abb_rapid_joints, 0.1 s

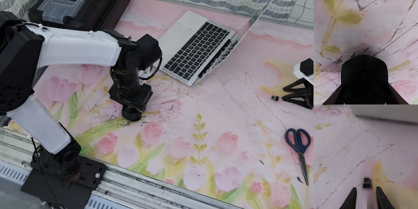R joints -9 127 87 -59 -55 -101, 397 -224 40, 2 82 -57, 100 -4 -2, 33. L joints -27 87 49 -49 -2 -21, 222 199 32, 3 0 -100, -10 -100 0, 57. Camera -135 -19 699, 49 20 -85, 33 -94 -3
T_ROB_R: MoveAbsJ [-9.4,127.3,87.3,-59.3,-54.6,-101.4], vmax, fine, tool0;
T_ROB_R: g_MoveTo 32.5;
T_ROB_L: MoveAbsJ [-27.3,87.1,48.5,-49.3,-1.8,-20.6], vmax, fine, tool0;
T_ROB_L: g_MoveTo 57.2;

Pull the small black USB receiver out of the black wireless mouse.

T_ROB_R: MoveAbsJ [-9.3,127.3,87.5,-59.3,-54.3,-101.7], vmax, fine, tool0;
T_ROB_R: g_MoveTo 34.0;
T_ROB_L: MoveAbsJ [-27.2,87.0,48.7,-48.9,-1.3,-20.4], vmax, fine, tool0;
T_ROB_L: g_MoveTo 44.2;
